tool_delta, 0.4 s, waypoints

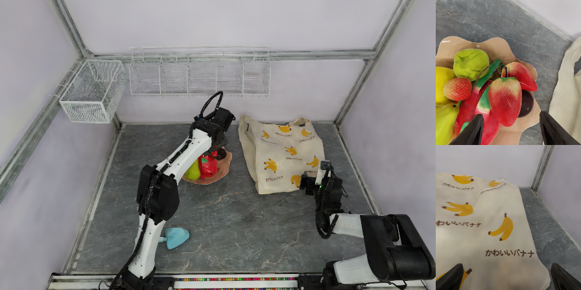R 394 794 487, 23 35 91, 97 -12 -20, 96. L -30 734 600, -9 84 53, 86 -21 47, 61. Camera 891, 0 78 63, 100 1 0

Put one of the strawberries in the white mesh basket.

L501495500501499499499
